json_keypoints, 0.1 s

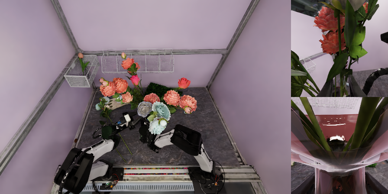R 340 24 130, 96 -27 -1, -27 -96 1, 78. L 237 87 314, 32 -87 39, -82 -46 -35, 27. Camera -121 60 878, 65 0 -76, 0 -100 -1
{"right": {"points": [224.8, 56.1, 131.1, 353.5, 71.4, 129.6, 327.4, -23.1, 130.6]}, "left": {"points": [198.8, 190.9, 267.3, 217.8, 76.4, 305.8, 256.0, 97.8, 322.1]}}

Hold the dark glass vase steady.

{"right": {"points": [224.7, 56.0, 131.0, 347.8, 51.2, 129.8, 332.8, -3.1, 130.4]}, "left": {"points": [209.1, 164.8, 280.9, 226.2, 48.6, 316.6, 269.1, 72.0, 334.4]}}
